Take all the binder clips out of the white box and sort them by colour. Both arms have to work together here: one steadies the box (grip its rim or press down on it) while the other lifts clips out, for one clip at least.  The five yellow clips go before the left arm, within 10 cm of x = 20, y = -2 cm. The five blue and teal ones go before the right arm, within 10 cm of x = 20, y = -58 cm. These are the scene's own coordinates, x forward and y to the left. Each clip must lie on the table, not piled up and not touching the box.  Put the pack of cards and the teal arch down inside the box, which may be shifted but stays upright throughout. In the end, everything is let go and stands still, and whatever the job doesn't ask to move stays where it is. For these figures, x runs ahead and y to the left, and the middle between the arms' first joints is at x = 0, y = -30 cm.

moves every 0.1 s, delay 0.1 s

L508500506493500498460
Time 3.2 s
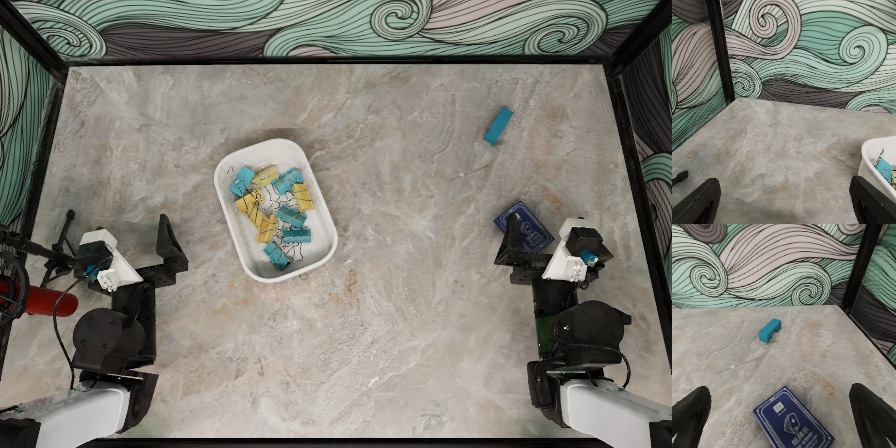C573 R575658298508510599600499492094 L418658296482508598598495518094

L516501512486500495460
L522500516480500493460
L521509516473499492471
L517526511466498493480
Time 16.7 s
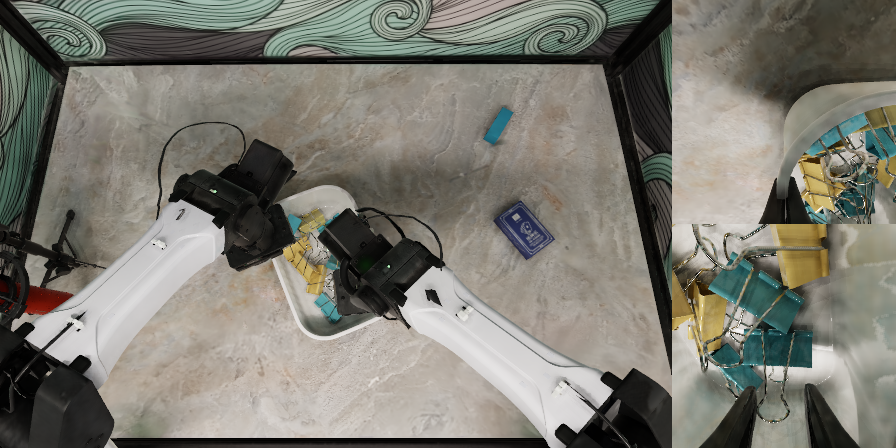C573 R503680272484599504598516514020 L469677291511599504592488538003

R500499499500499500482
R500499500500500500482
R500499500499500500482
R504489496
R508480493
R508461493
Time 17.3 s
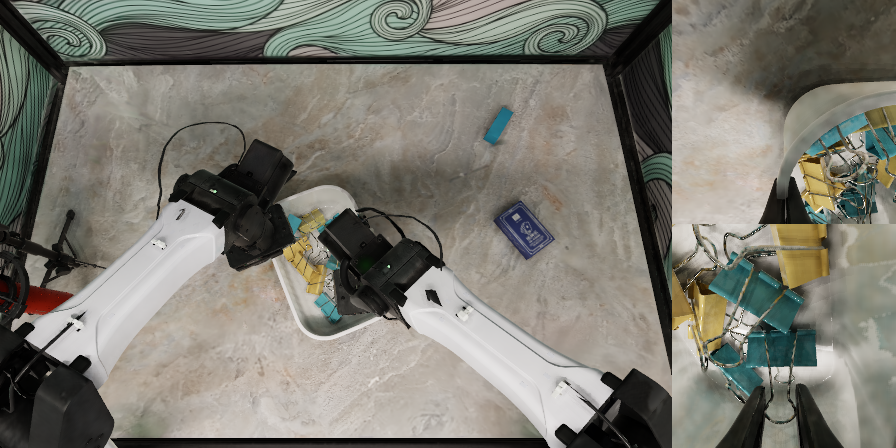C573 R504680271485599503598515514019 L469677291511599504592488538003

R507443495
R502428500502500503490
R502422500502500503490
R505432497
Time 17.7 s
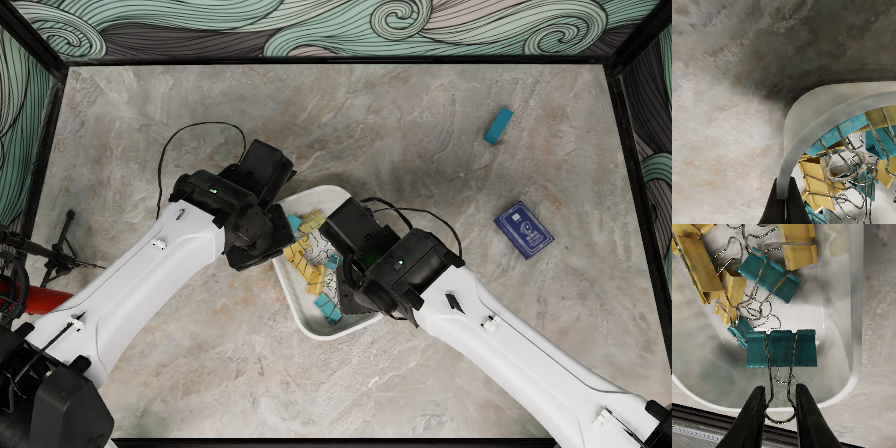C573 R503662272483598505598516514019 L469677291511599504592488538003

R508443493
R510466491497499498490
R509483491497499498490
R508495493497499498490
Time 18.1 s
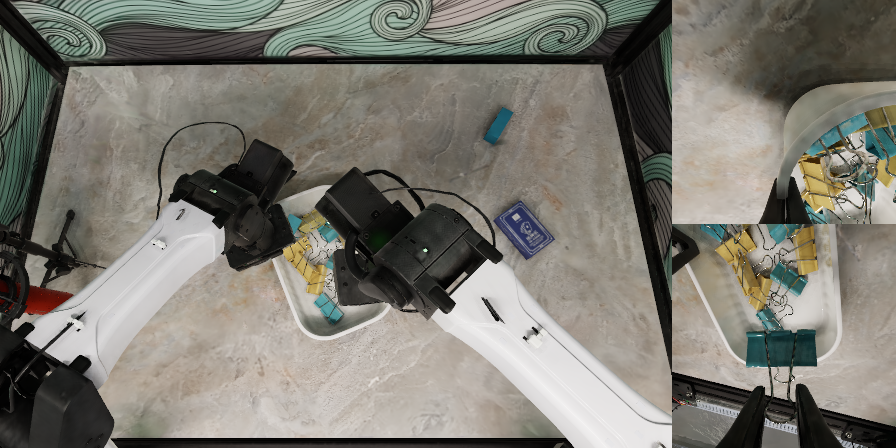C573 R504649271483598506598516514019 L469677291511599504592488538003

R505497496
R502496499
R501496500
R500496500
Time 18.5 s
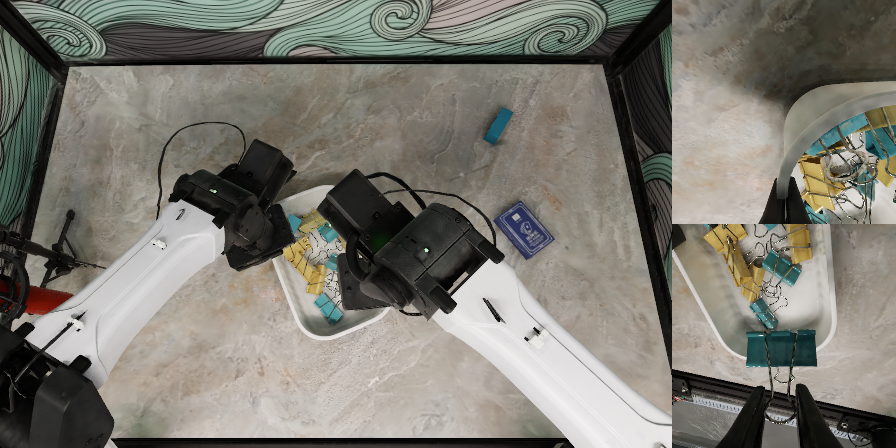C573 R505649270485599504598515514019 L469677291511599504592488538003

R500496501
R499496501
R500496501
R500496501
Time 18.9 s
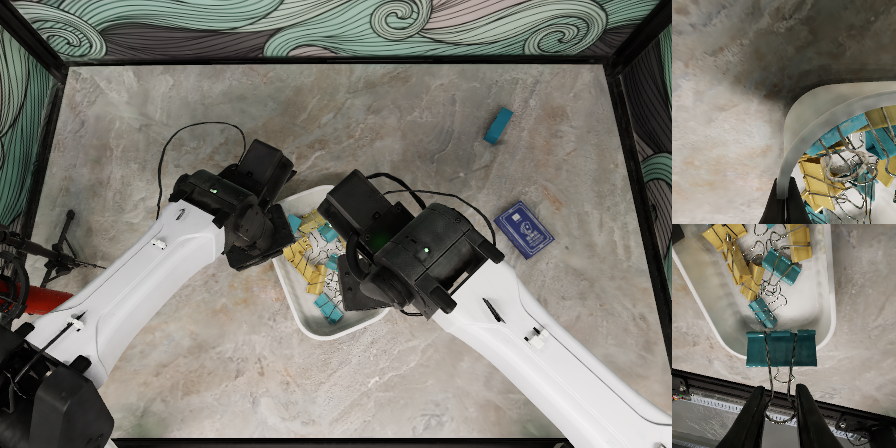C573 R505649270485599504598515515019 L469677291512599504592488538003

R500496501
R500497501
R500497500
hold
hold
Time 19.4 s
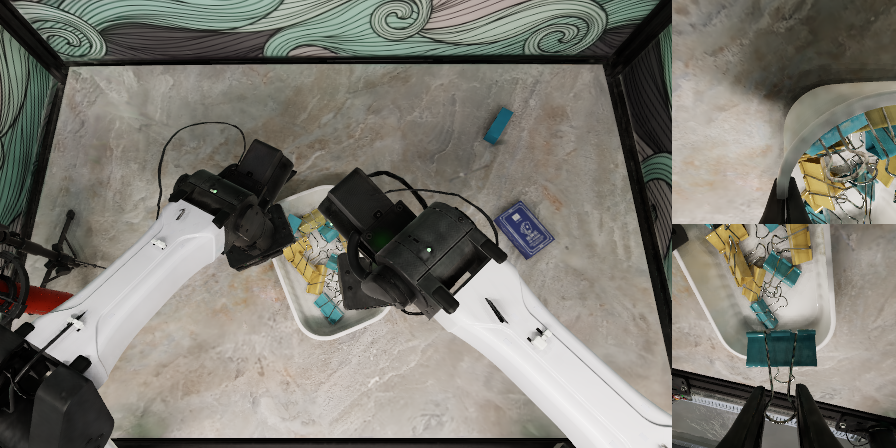C573 R505648270484599504598515515019 L469677291512599504592488538003

hold
hold
hold
R513496495
R526491489500500498490
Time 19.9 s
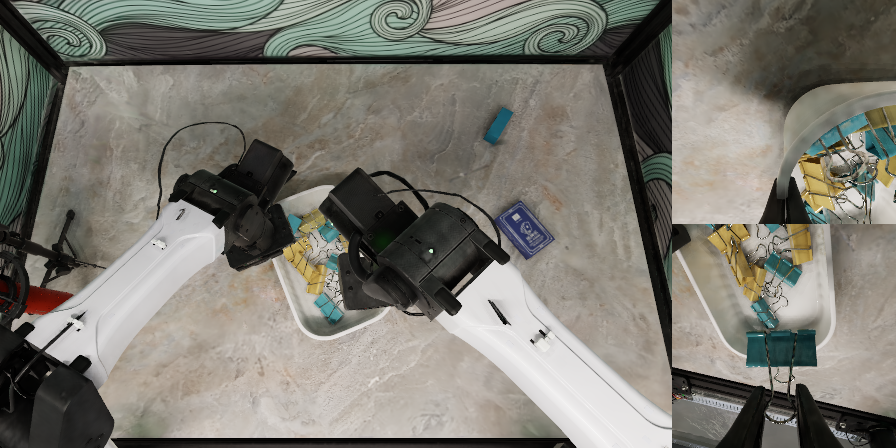C573 R505648270483598505598516515019 L469677291512599504592488538003

R538493483
R544498479499500496490
R544506479498499495490
R542514481497499495490
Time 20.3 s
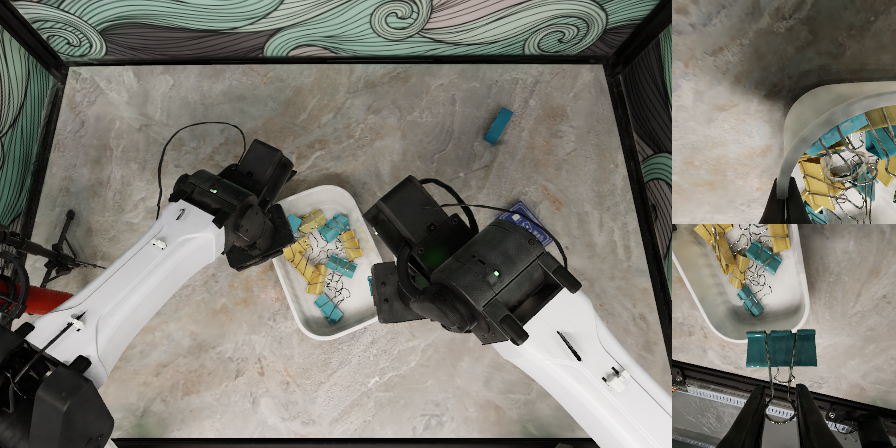C573 R518643265483598506598516514019 L469677291512599504592488538003

R541519482498498495490
R540520483498498495490
R538520485499498496490
R537520487500498496490
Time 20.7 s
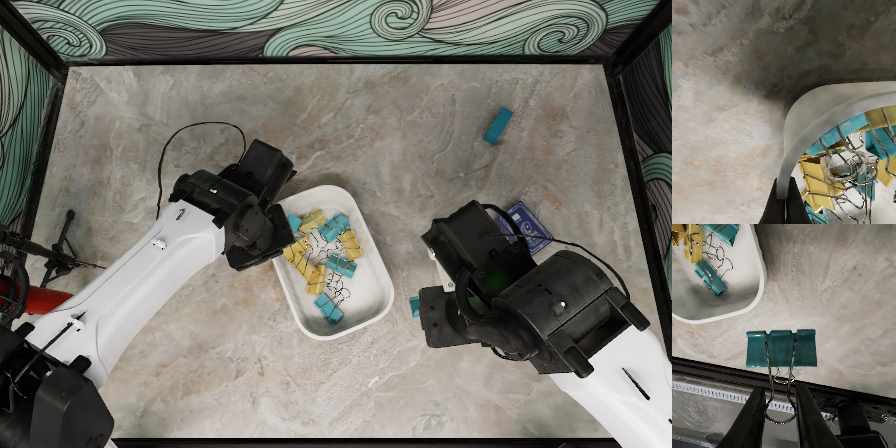C573 R531647258486599504598513513019 L469677291512599504592488538003

R531520489500498496490
R531520488500497496490
R533521488500497496490
R528519491500497496490
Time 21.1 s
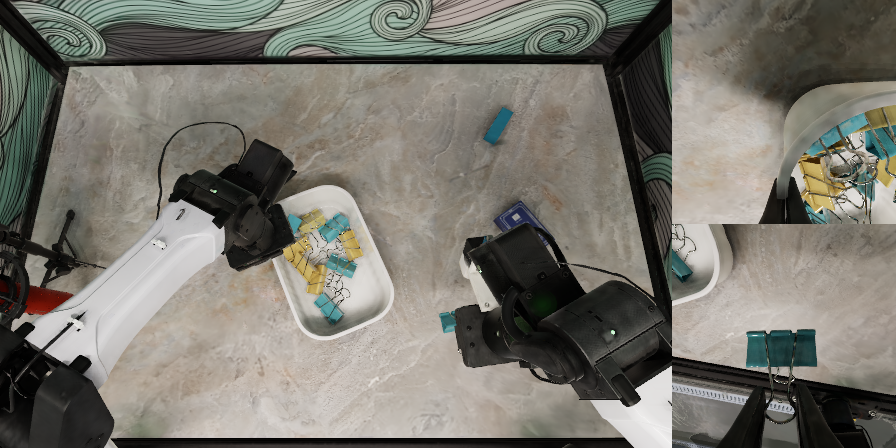C573 R542651253487599504599512512019 L469677291512599504592488538003

R529519490500497496490
R531520490500497495490
R536523487499498495490
R537522486499497494490
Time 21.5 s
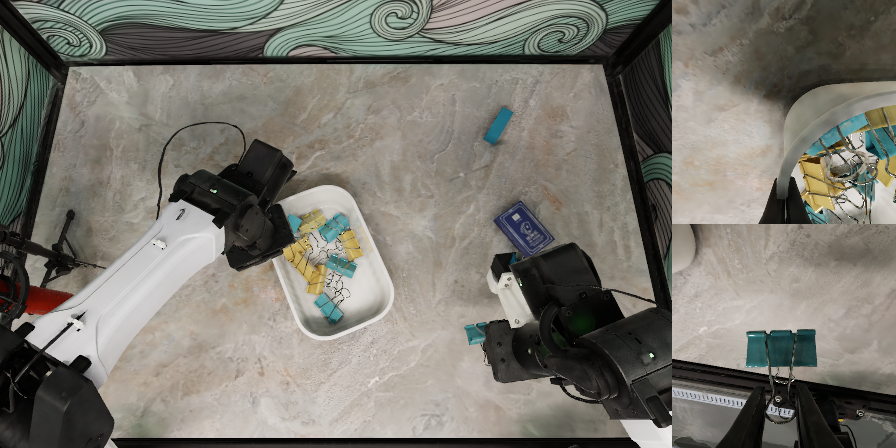C573 R552655249489599505599510511019 L469677291512599504592488538003

R534521487499496494490
R532521488498496494490
R529521489498496494490
R528522490498496494490
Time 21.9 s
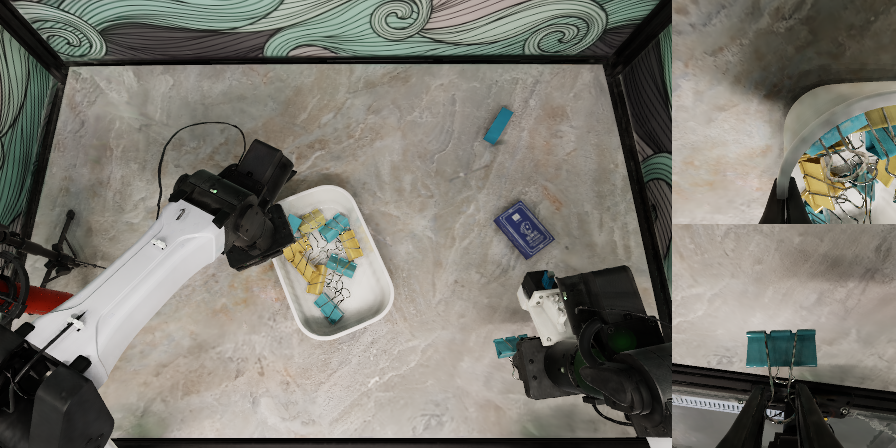C573 R562660245492600505599507511019 L469677291512599504592488538003

R525523490498495495490
R523524491498496495490
R519525492498496495490
R517525494498496495490
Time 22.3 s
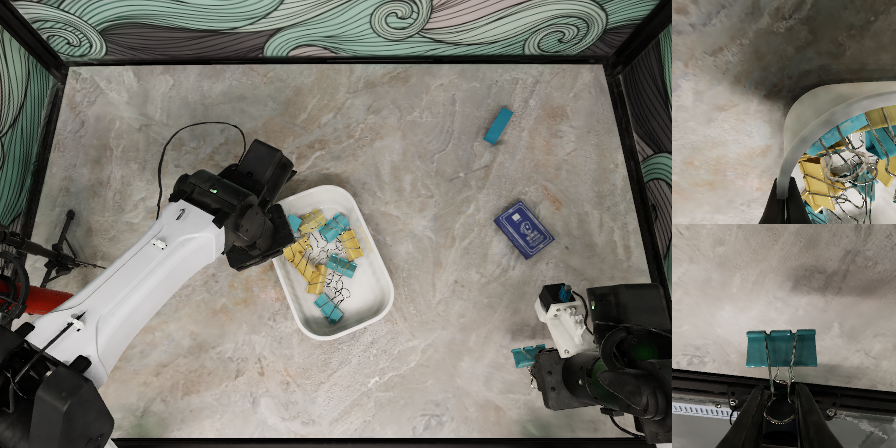C573 R569665242495600505599504511019 L469677291512599504592488538003

R514525495499496495490
R513524497499497496490
R509519498499497497490
R507517499498498497490
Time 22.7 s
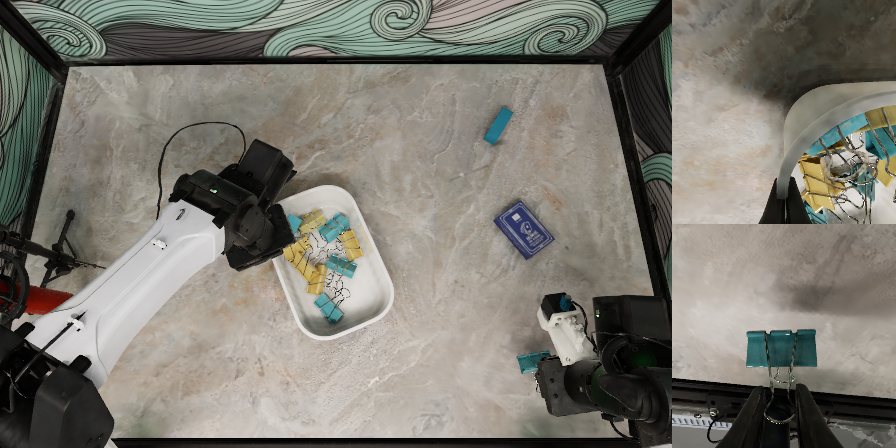C573 R572670240497600505599502513019 L469677291512599504592488538003

R505517499498498498490
R505518497498499498490
R505516497497499498490
R504515497498499498490
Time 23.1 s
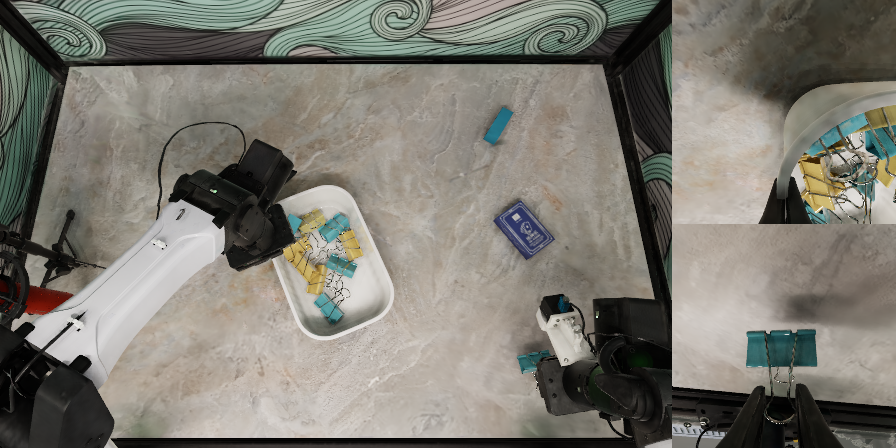C573 R573673241498600506599501514019 L469677291512599504592488538003

R503515498
R503517497497500499490
R503515497497500499490
R503512497497500499490
